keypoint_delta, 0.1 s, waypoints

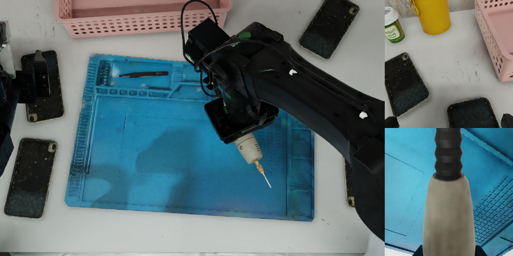R 83 782 261, 7 99 -9, 90 -2 43, 35. L -319 760 392, -11 46 88, 99 15 4, 87. Camera 859, 0 95 32, 100 0 0

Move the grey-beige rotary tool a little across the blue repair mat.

R520492505518499525458501479
